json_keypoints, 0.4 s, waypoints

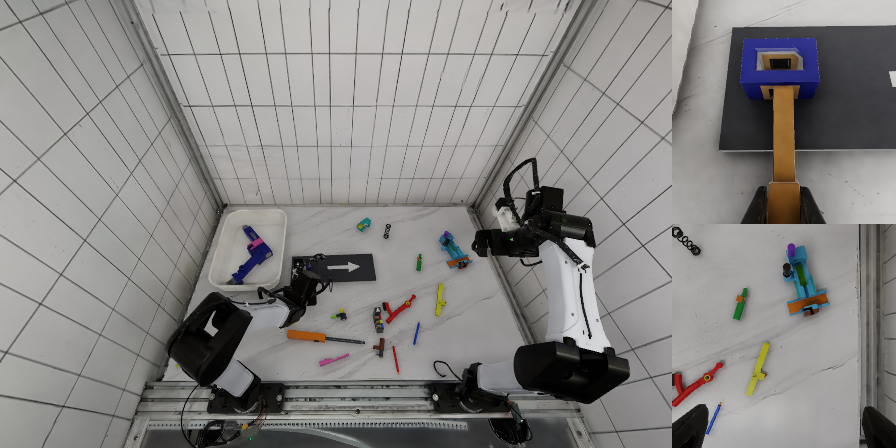R 311 -367 290, 47 1 -88, 0 -100 -1, 93. L 320 174 37, 69 2 -72, 4 -100 1, 16. Camera -120 61 893, 65 0 -76, 0 -100 0
{"right": {"points": [254.7, -367.9, 395.7, 310.9, -310.5, 290.2, 310.7, -423.5, 289.1]}, "left": {"points": [236.8, 171.6, 123.7, 320.3, 156.5, 37.0, 318.9, 192.0, 36.8]}}

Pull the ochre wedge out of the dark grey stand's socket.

{"right": {"points": [254.5, -367.8, 395.6, 310.7, -310.4, 290.1, 310.4, -423.3, 289.0]}, "left": {"points": [232.6, 173.3, 117.1, 313.7, 166.1, 28.4, 313.0, 186.1, 28.4]}}
